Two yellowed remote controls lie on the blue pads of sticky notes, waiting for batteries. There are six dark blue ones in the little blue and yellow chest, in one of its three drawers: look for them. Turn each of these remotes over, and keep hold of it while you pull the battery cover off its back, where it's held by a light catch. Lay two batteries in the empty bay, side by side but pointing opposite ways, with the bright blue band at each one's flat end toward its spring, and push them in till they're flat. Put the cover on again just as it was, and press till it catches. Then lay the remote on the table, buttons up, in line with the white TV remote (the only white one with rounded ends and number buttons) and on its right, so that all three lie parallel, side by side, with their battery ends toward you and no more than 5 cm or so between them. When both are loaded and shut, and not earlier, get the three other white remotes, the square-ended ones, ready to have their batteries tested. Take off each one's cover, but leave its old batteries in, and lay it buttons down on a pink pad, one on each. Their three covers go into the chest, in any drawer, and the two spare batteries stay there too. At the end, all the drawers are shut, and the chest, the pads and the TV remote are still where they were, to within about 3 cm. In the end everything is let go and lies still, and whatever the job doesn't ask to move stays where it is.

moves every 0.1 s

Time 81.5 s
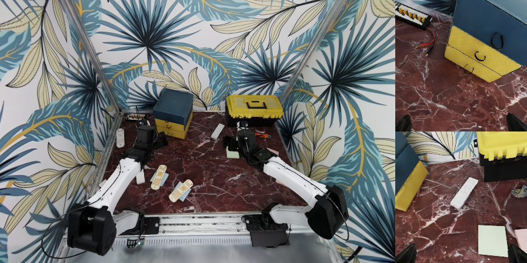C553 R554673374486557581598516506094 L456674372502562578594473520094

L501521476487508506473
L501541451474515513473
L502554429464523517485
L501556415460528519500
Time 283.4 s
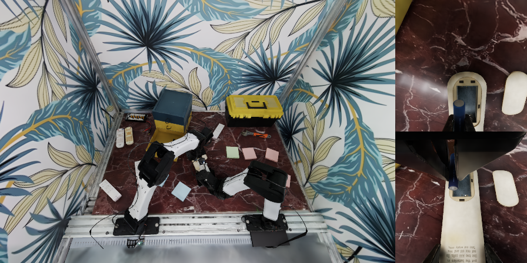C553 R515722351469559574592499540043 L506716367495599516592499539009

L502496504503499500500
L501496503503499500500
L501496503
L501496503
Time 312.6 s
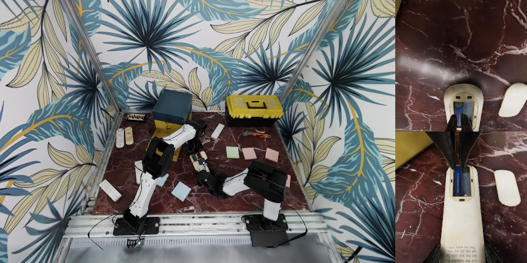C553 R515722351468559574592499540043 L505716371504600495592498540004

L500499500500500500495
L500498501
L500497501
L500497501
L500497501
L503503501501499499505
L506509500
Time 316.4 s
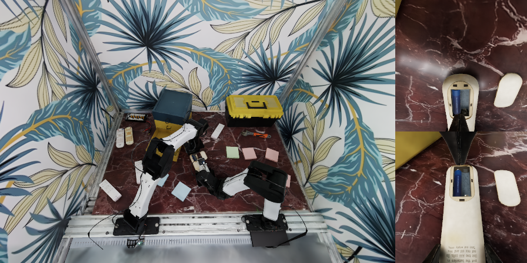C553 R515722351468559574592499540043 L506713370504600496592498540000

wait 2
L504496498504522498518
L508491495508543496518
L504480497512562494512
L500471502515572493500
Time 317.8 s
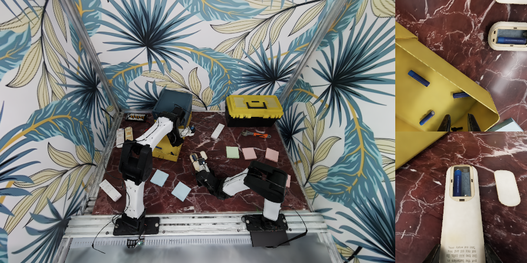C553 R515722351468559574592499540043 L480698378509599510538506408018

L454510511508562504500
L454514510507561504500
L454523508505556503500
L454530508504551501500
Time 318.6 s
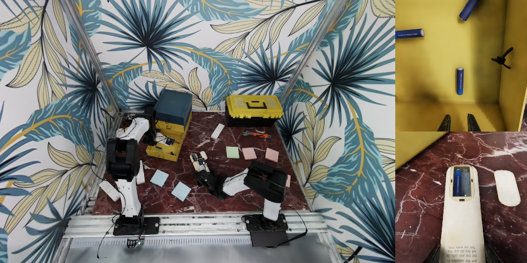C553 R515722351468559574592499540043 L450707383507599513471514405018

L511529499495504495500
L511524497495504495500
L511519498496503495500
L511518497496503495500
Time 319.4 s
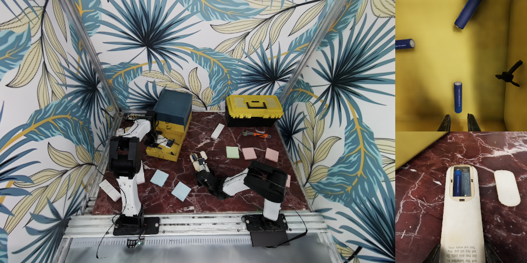C553 R515722351468559574592499540043 L452713383510599509469512406018

L503504499
L502499501
L501498501
hold
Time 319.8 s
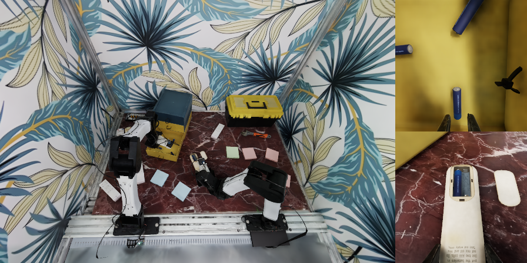C553 R515722351468559574592499540043 L452714383512599508468511406018

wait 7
L500503504
L500508507502500500500
L501513507
L501516506
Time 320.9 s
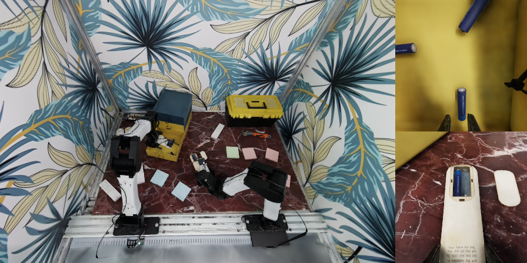C553 R515722351468559574592499540043 L453715385512599510468513406018

L501519504
L501520501
L501519498498500501500
L501517495
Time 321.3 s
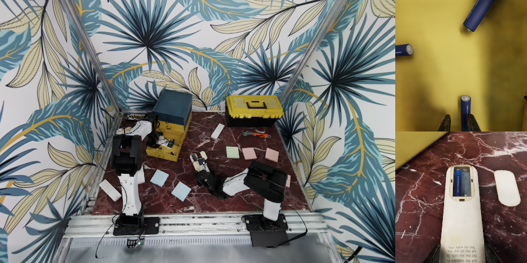C553 R515722351468559574592499540043 L453719386512599510468513406018

L501512495
L500509496
L499507496
L498507496
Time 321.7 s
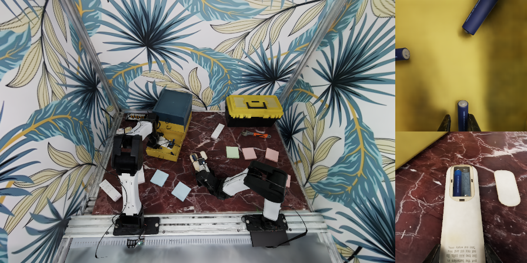C553 R515722351468559574592499540043 L453720386512599510468513406018

L498507496
L499507496
L499506497
L499504498
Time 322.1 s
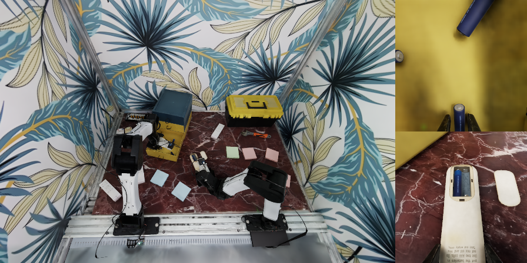C553 R515722351468559574592499540043 L453721385512599509468512406018

L499503499
L499502499
hold
hold
L499501500499499500495
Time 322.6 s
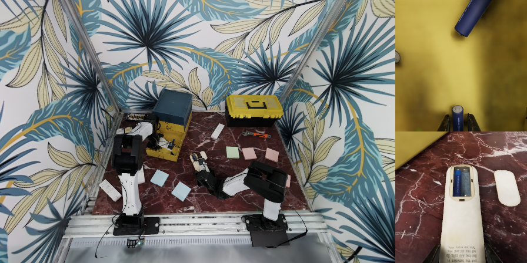C553 R515722351468559574592499540043 L453721385512599509468512406017

L499501500499499500495
L499501500499500500492
L500500500500500500493
L500500500500500500495
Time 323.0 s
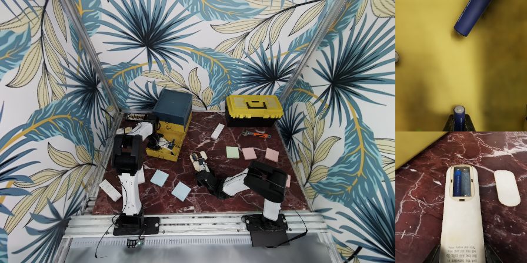C553 R515722351468559574592499540043 L453721385512599508468512406009

L500500500500500500495
L500500500500500500495
L500500500500500500505
L498485496498499500500
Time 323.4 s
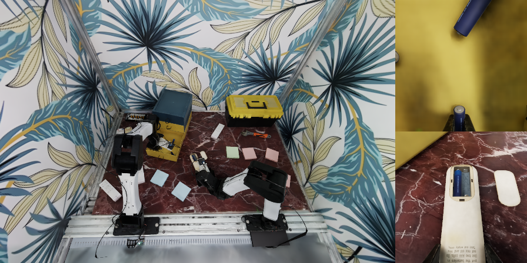C553 R515722351468559574592499540043 L453721384511599508468512406009

L497469491497499500500
L498452488496493500500
L501439487497487500500
L515434484497470499500
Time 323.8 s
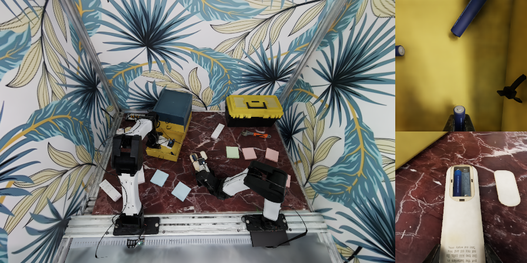C553 R515722351468559574592499540043 L453714382511599503476505403009

L529433482497454499500
L544442479496445500500
L549451479495440500500
L547464480494437501500
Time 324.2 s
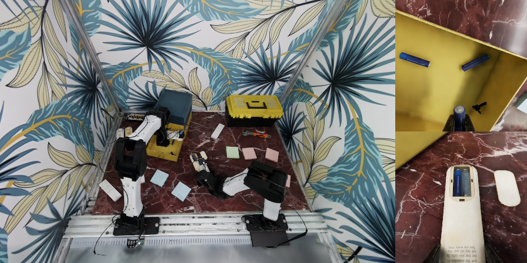C553 R515722351468559574592499540043 L468702377508600501521499402009

L544471482494436503500
L544477485496435503500
L544483487497434504500
L544493489497433504500
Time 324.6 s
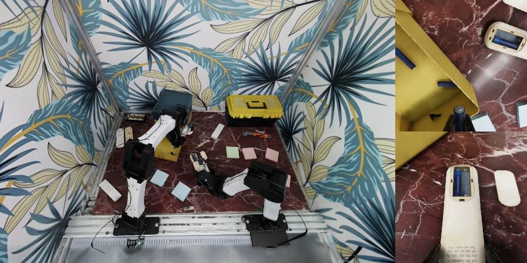C553 R515722351468559574592499540043 L485697373505600500571497430009

L543498491498432504500
L543502494499431503500
L543505496500430502500
L542512500499431499500
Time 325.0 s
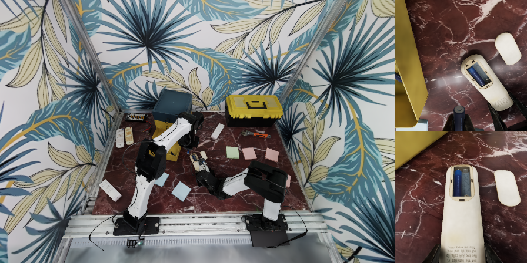C553 R515722351468559574592499540043 L501701370502600498599498484009

L540518502498432496500
L527525503497444495500
L518528504496457494500
L507524501497476496500
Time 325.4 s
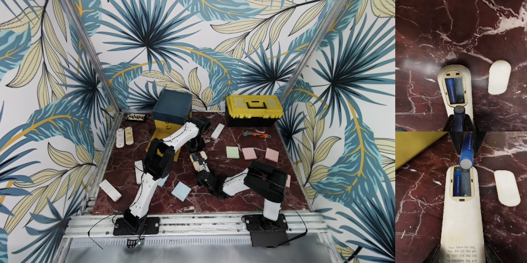C553 R515722351468559574592499540043 L508710369504600495594498534009

L499522498497490499500
L498512499499497500500
L499504502
L500498503
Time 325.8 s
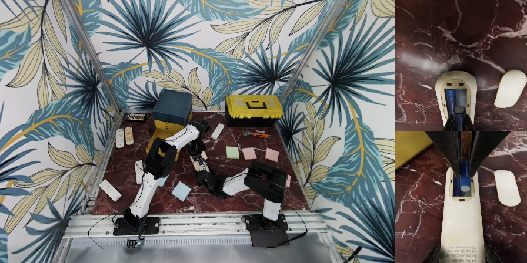C553 R515722351468559574592499540043 L508715368503600493592500538009

L499497502
L499497502
L499497501
L499496501
L498496501
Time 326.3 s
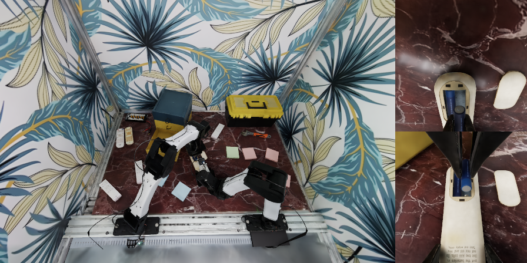C553 R515722351468559574592499540043 L508716369504600493592499539009

L499496501
L499495501
L500495501
L501495501
L501495501
L501495501
L501495501
L501495501
L501495501
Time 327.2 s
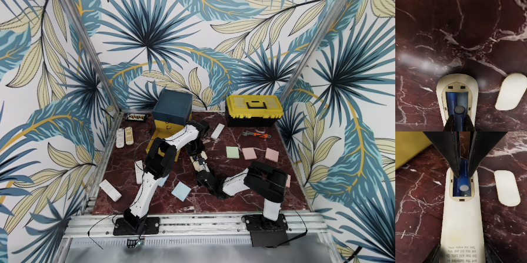C553 R515722351468559574592499540043 L508716369504600493592499539009

L501496501
L501497501
L500498500
hold
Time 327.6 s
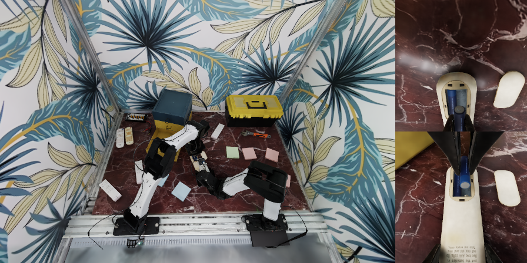C553 R515722351468559574592499540043 L508715369504600494592499539009

hold
hold
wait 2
L503507501501500499500
L506512502
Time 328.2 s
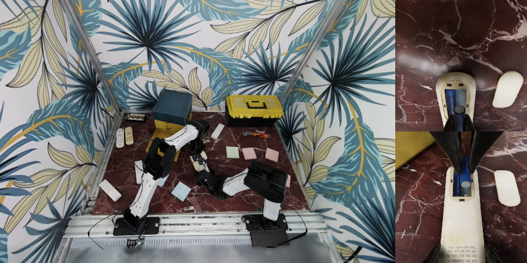C553 R515722351468559574592499540043 L508715369505600494592498539009

L503514502
L501514502
L498514502499500501500
L498511503
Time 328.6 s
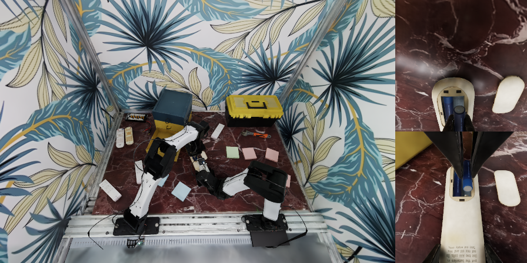C553 R515722351468559574592499540043 L508717370505600495592497539009

L498509503
L498509503
L499509502
L500509502
L500509502
L500509502
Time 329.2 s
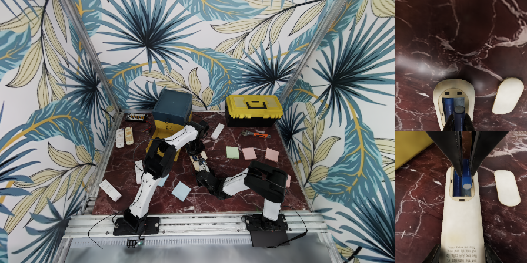C553 R515722351468559574592499540043 L508717370506600496592497540009

L500509501
L499509500
L500506499
L500502500
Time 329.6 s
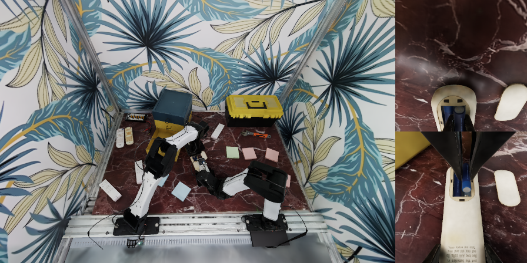C553 R515722351468559574592499540043 L508719370505600494592498540009

hold
hold
L500501500499500500514
L500501500499500500508
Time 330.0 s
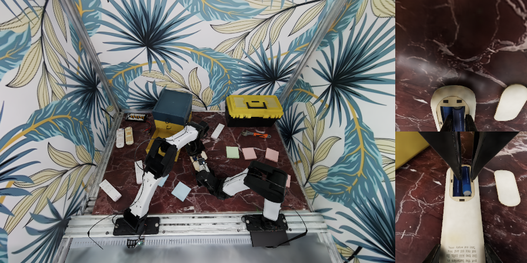C553 R515722351468559574592499540043 L508719371505600494592498539016

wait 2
L499499498
L499499498
L499499498
L498492496502499503500
L497485494505499504500
L500484491508499505500
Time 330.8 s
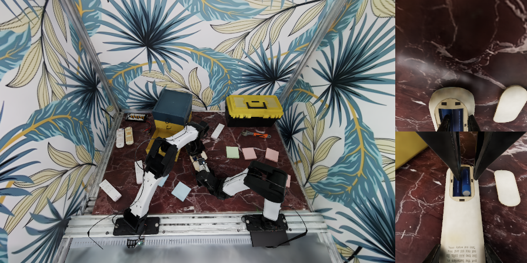C553 R515722351468559574592499540043 L508719370504600495592498539018

L502482489512499506500
L502485489510500504500
L503487494507500501500
L502488502506499499500
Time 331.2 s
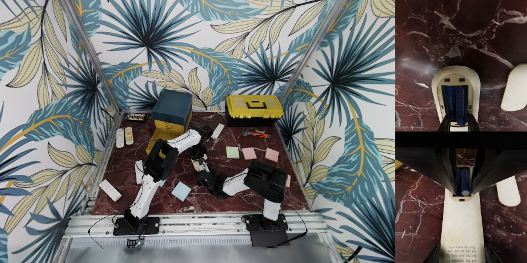C553 R515722351468559574592499540043 L509719365500600497593501537018

L500489504505498499500
L500489504505498499500
L499489504505498500500
L500489504505498500500
L500489504505498500500
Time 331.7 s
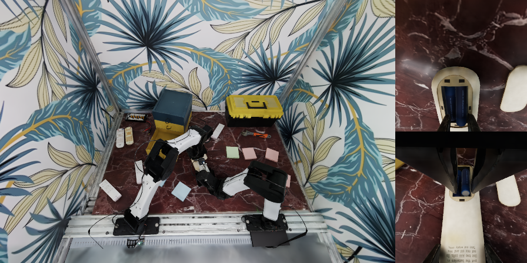C553 R515722351468559574592499540043 L509718366499600498592501538018

L500489503505499499500
L500490503504499499500
L500494502
hold
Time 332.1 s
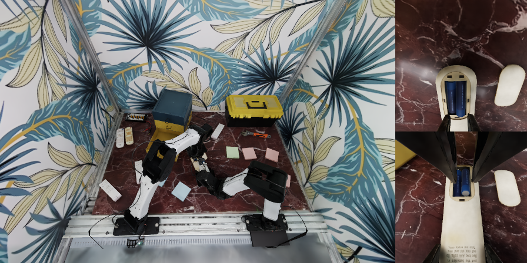C553 R515722351468559574592499540043 L509715367500600503592499539018

L500502500
L500502500
L500502499
L500502499
L500502499
L500502499
L500502499
L500502499
L500502499
L500502499499501500495
L500502499499501500495
L500502499499500500492
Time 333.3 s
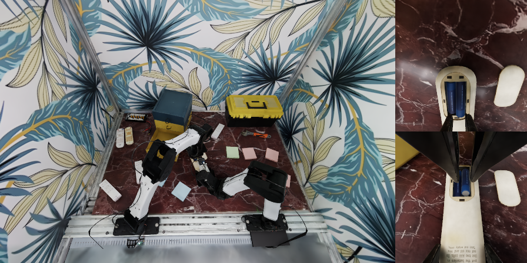C553 R515722351468559574592499540043 L509715367500600503592499539011

L500502499499500500494
L500502499499500500495
L500502499
L500502499
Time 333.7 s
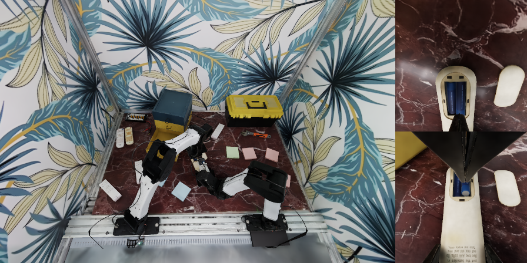C553 R515722351468559574592499540043 L509715367500600503592499539000

L500502499
L500502499
L501502499
L503508501501500500500
L504514502502500499500
L500521505502500501500
L495526506502499503500
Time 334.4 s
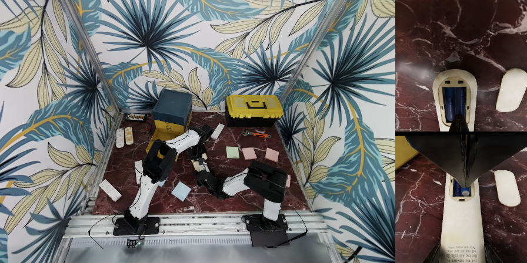C553 R515722351468559574592499540043 L509718367501600503592498539000

L493528502500499504500
L490534496497499505500
L488541491494500507500
L485546488492500508500
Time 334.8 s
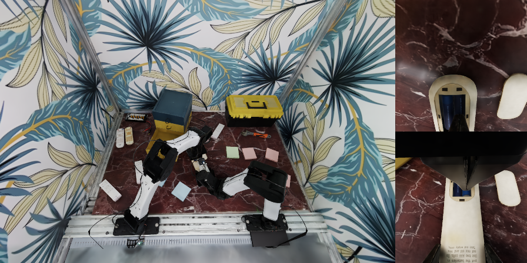C553 R515722351468559574592499540043 L509720367501600504592498539000

L485545488492500508500
L485545487492500509500
L491527490494500506500
L496509492496500503500
L497500492497500502500
L499491492497501501500
L499483494
L500475496499500501500
L502477500
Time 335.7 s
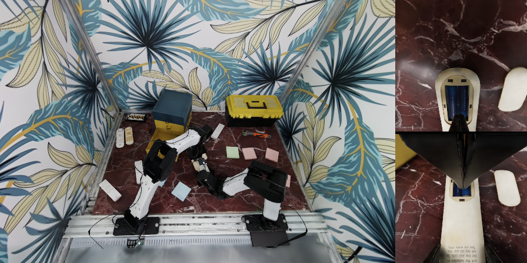C553 R515722351468559574592499540043 L509717366499600502592500539000

L502484500
L501488499
L502489500
L503489501
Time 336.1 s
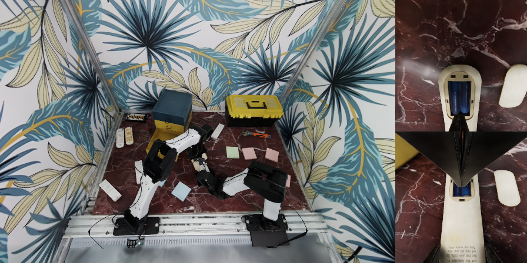C553 R515722351468559574592499540043 L508716366499600500592501539000

L503489502
L503490502
L502491502
L500492502
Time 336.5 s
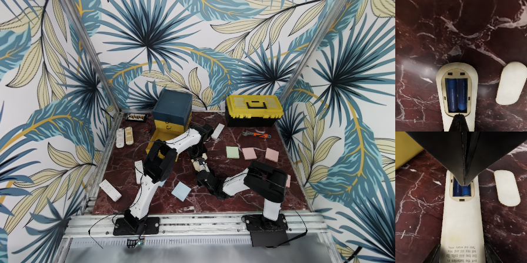C553 R515722351468559574592499540043 L509715366499600501592501539000

L500493502
L500494502
L500496501
hold
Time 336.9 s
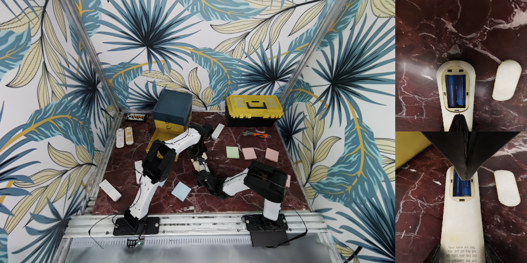C553 R515722351468559574592499540043 L509713366500600502592499539000

hold
hold
hold
L499498498497502504540
L499495495493503507540
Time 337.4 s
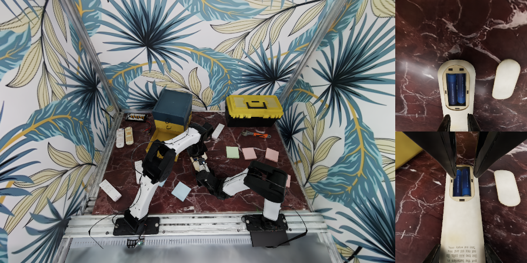C553 R515722351468559574592499540043 L510711367500600503592499539028

L506491499494502507526
L510498500493501508505
L515512504494499507500
L520520509496497505500
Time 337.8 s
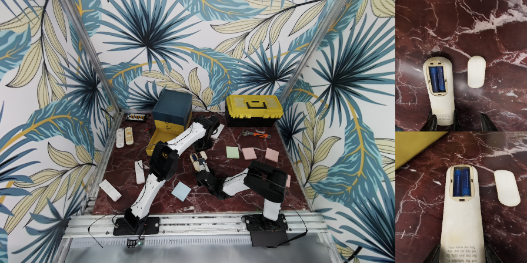C553 R515722351468559574592499540043 L517703371500600505592498538044

L522534514498497502500
L523545517500498500500
L511548507497499502500
L502546500496500504500
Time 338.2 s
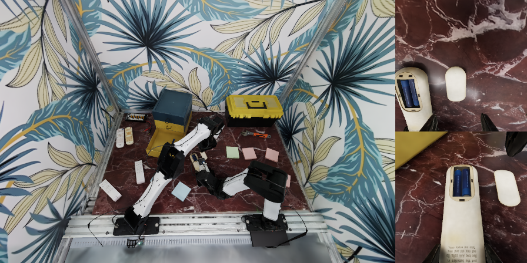C553 R515722351468559574592499540043 L523710376501600506592497540044

L498535497496500504500
L498528496496500503500
L499523498497500502500
L499522498497500502500
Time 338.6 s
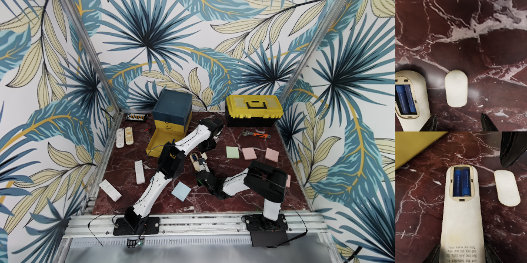C553 R515722351468559574592499540043 L522712375500600505592498540044

L499521497497500503500
L499520497497500503500
L498520497497500503500
L498518498497500502500
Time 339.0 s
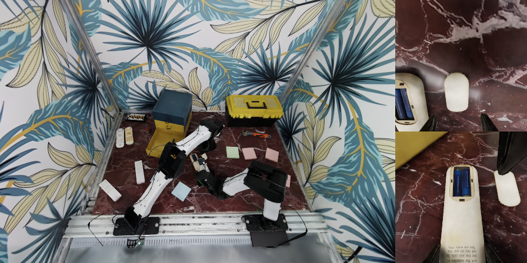C553 R515722351468559574592499540043 L522716375499600504592500540044

L498511498
L500503500
hold
L500498501
L500498501
L500498501
L500498501
L500498500
L501498500
L501498500
L501498500
hold
L502507503501501499500
